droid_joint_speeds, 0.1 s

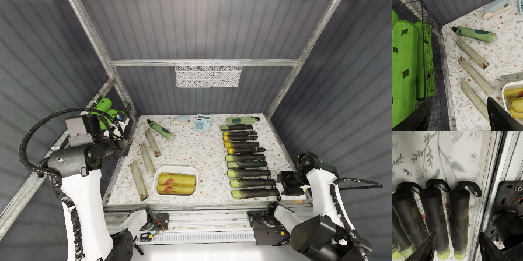R joints -34 61 48 -79 -4 57, 120 -370 107, 0 8 -100, -100 1 0, 51. L joints 16 66 97 -75 4 32, 255 365 366, 70 13 -70, -18 -92 -35, 63. Camera -53 57 795, 63 -1 -77, -2 -100 -1

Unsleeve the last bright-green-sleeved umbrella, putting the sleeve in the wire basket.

[0.00, 0.00, 0.01, -0.01, 0.00, -0.01, 0.44, 0.03, 0.01, 0.01, -0.02, 0.04, 0.04, 0.31]
